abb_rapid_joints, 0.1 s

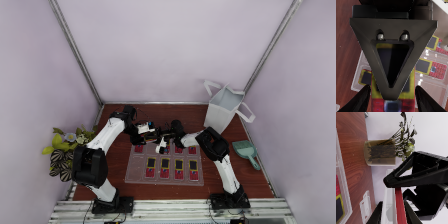R joints 40 130 72 60 -62 -87, 315 141 151, -18 98 0, 4 1 100, 25. L joints -12 94 77 -62 26 64, 309 161 154, 7 -46 -88, -98 -19 2, 65. Camera -127 56 903, 65 -5 -76, -4 -100 3
T_ROB_R: MoveAbsJ [39.6,130.1,71.8,60.0,-61.5,-86.6], vmax, fine, tool0;
T_ROB_R: g_MoveTo 24.5;
T_ROB_L: MoveAbsJ [-11.8,94.1,77.4,-62.3,25.9,63.7], vmax, fine, tool0;
T_ROB_L: g_MoveTo 65.1;

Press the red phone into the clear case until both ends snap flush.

T_ROB_R: MoveAbsJ [39.5,129.7,71.5,60.3,-61.6,-86.9], vmax, fine, tool0;
T_ROB_R: g_MoveTo 23.3;
T_ROB_L: MoveAbsJ [-11.8,94.1,77.4,-62.3,26.0,63.7], vmax, fine, tool0;
T_ROB_L: g_MoveTo 66.0;
